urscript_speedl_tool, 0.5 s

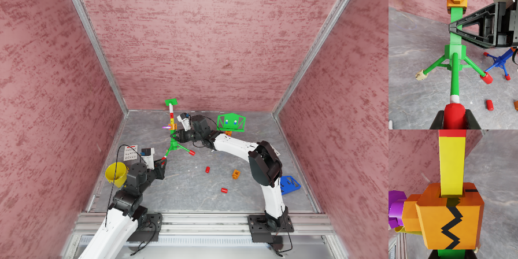R -93 670 501, -88 39 26, 46 62 64, 20. L -133 681 354, 40 37 84, 88 -41 -23, 22. Camera 863, 2 78 63, 100 -3 0

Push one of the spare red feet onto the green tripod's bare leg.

speedl(in_tool([-0.017, -0.022, 0.004, 0.08, -0.07, 0.01]), a=5) # right
rq_move(253) # right
speedl(in_tool([0.015, 0.001, 0.018, -0.01, 0.02, -0.04]), a=5) # left
rq_move(255) # left
